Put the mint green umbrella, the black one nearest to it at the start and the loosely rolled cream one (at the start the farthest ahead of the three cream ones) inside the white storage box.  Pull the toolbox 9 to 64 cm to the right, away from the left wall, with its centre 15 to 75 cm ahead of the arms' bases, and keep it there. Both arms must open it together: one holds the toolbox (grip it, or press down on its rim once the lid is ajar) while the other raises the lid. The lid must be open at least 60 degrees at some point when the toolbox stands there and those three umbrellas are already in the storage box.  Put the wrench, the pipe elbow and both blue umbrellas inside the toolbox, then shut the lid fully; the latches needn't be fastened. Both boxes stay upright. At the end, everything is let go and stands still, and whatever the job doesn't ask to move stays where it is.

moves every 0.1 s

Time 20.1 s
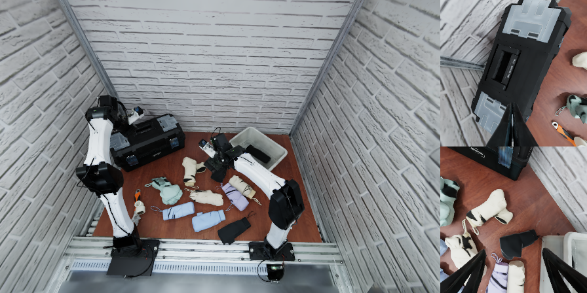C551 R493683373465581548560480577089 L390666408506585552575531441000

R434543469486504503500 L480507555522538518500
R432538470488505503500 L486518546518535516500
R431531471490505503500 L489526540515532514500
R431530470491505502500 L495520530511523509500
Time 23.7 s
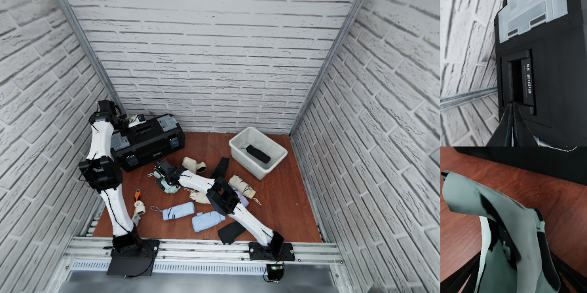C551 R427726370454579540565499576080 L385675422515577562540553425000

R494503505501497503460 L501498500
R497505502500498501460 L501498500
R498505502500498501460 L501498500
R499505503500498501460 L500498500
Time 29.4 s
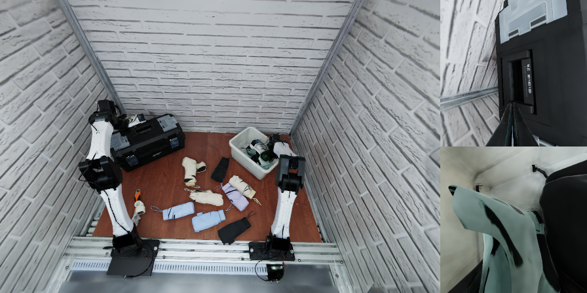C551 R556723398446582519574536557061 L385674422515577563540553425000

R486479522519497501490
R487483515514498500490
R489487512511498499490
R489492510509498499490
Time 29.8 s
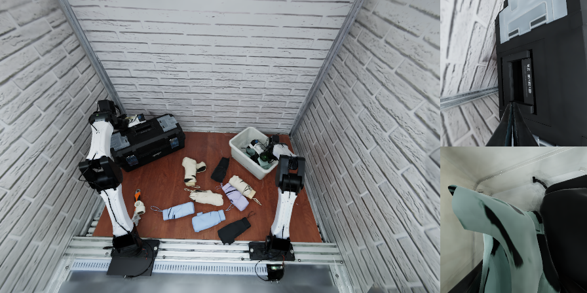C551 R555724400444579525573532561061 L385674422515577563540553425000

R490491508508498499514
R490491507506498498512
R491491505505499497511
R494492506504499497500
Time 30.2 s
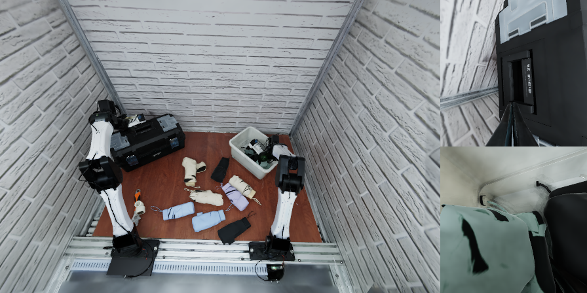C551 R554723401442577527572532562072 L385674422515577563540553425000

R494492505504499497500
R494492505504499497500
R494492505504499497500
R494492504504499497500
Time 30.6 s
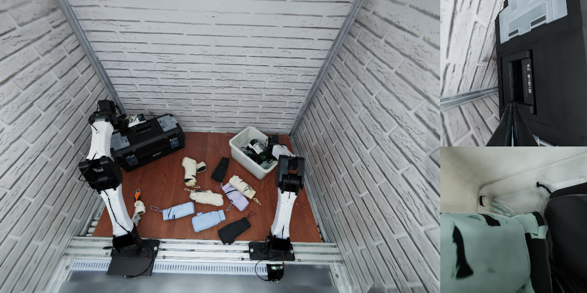C551 R553723401443577527572531562072 L385674422515577563540553425000

R495492504503500497500
R495492503503500498500
R495492503503500498500
R496492503503500498500
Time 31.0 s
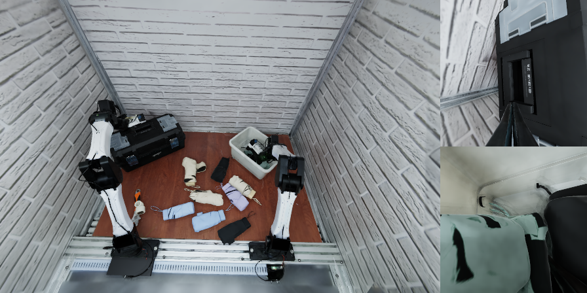C551 R553724402443577528572530563072 L385674422515577563540553425000

R496492502502500498500
R496492502502500498500
R495492502502500498500
R496492502502500498500
R496492502502500498500
R496492502502500498500
R496492502502500498500
R497472504502500498500
R499453505502500498500
R501426508503500498500
R503402510504499499500
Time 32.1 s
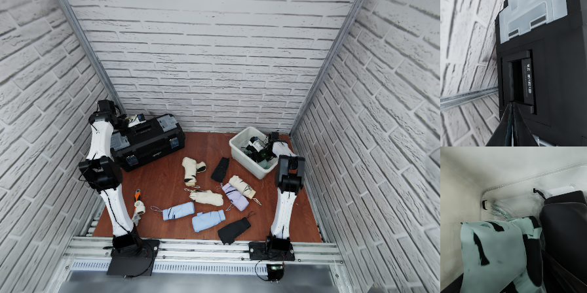C551 R554716404446579527573529562072 L385674422515577563540553425000

R502389508504499501500
R501387501502499501500
R483406484498502498518
R466428468492505495518
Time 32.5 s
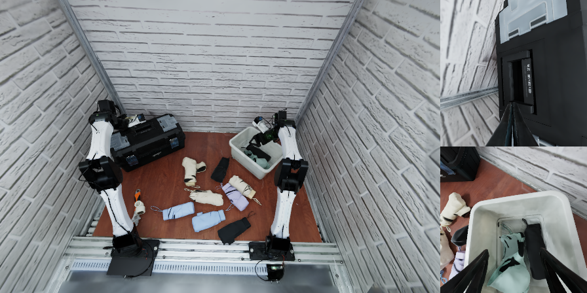C551 R555686411449579535575521563085 L385674422515577563540553425000

R445455453485509493509
R426455451486511491500
R420455452490513490500
R425456454493516490500
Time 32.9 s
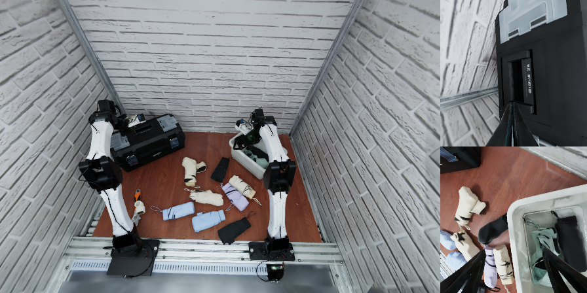C551 R530685398460590519580525555089 L385674422515577563540553425000

R433462459497519490500
R437467462500520490500
R437472464504521492500
R436474466507521493500
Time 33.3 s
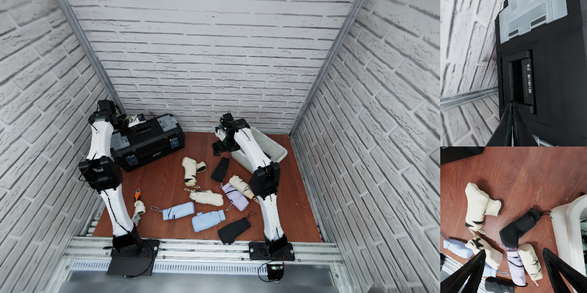C551 R505687386476596515589515544089 L385674422515577563540553425000

R436480470510521495500
R435486474512521497500
R435497481514521499500
R435509485514522500500
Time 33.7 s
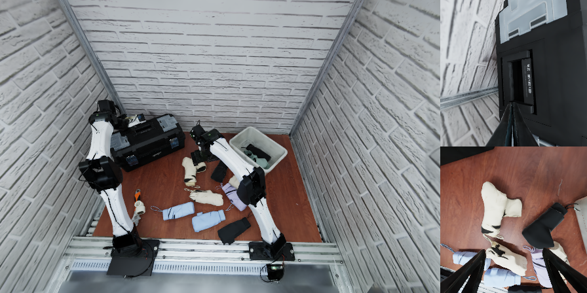C551 R482691374487596523594504533089 L385674422515577563540553425000

R440519492515521502500
R445522498516520504500
R460520507515518504500
R473521514513516503500
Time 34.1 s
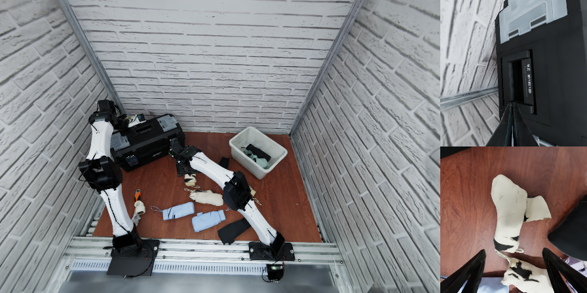C551 R466707370496594532598497520089 L385674422515577563540553425000

R486507515510512503500
R491488513509508505500
R492470512509505507500
R492463511509503508500
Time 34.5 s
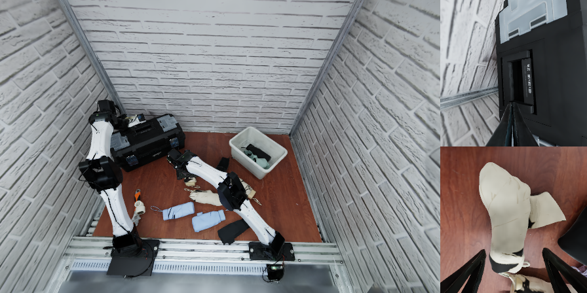C551 R465716372502594535599493513089 L385674422515577563540553425000

R492464509508502508500
R493465507507502507500
R494466506506501507500
R495469504505501506500
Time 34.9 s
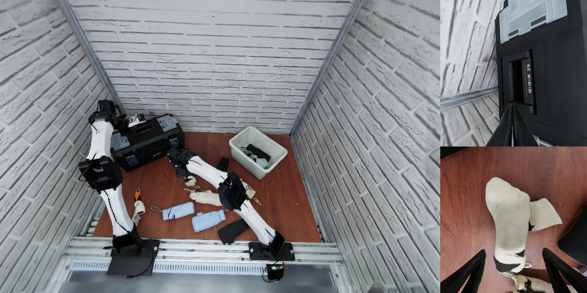C551 R464712374499592538599496512089 L385674422515577563540553425000

R498476502503500504500
R498485501502500502500
R500497499
R502506497
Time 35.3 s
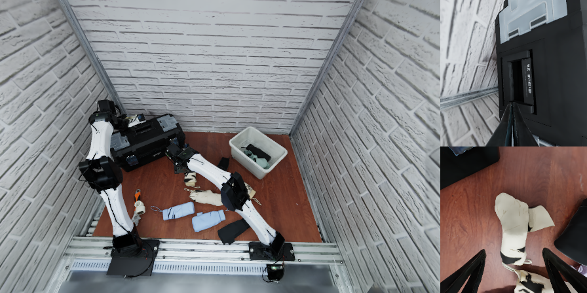C551 R463705375495590542599500511089 L385674422515577563540553425000

R503508496498500498500
R503508496
R502508497
R501504497
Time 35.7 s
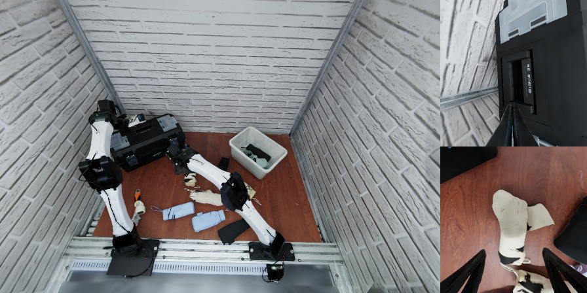C551 R464706374496591541599499511089 L385674422515577563540553425000

R500502499
R500502499
R500502499
hold
hold
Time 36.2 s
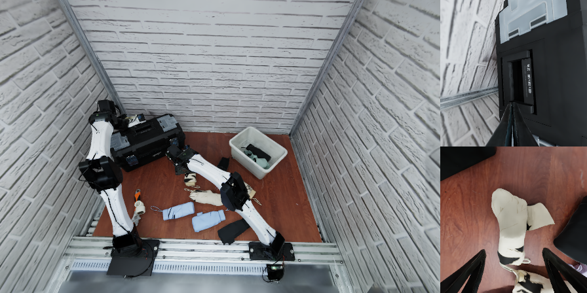C551 R464707374497591541599499511089 L385674422515577563540553425000

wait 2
R497514504500498500500 L500510503498499499500
R495528509 L501520506495499498500
R494537513 L501525508494498498500
R493542516 L500531509493498498500
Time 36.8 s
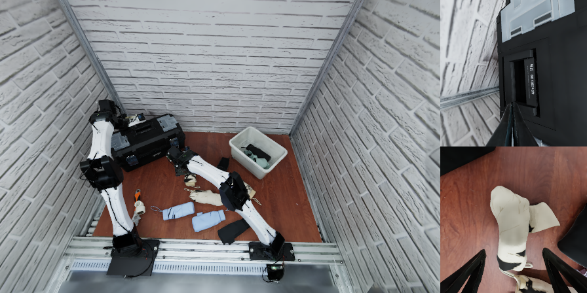C551 R463711375496591542599499511089 L384676424515577562541553426000

R494547516 L502534505493499497500
R496554514499497499500 L503530503494499498500
R499549513498498498500 L503526502495500498500
R500542512 L502526503496500498500
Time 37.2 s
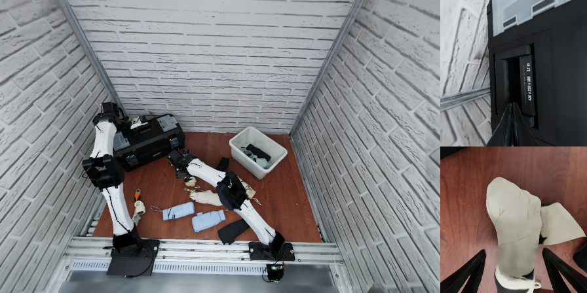C551 R462721377496591542599499512089 L384682424515579559543549424000

R499529511499499500460 L502526504496500499500
R499522508499499500460 L502529505496500498500
R500519506499498499460 L502525504496500499500
R501519505498498499460 L502522504497500499500
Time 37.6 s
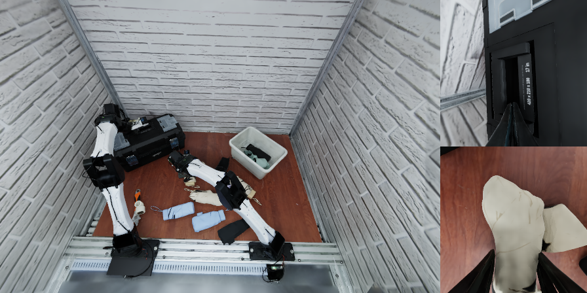C551 R461722378495591542599500512061 L384684425515579559543548424000

R501519505498499499460 L502519503497500499500
R501519505498499499460 L502518502497500499500
R502519505 L501518501496500498500
R502518504 L501518501496500498500
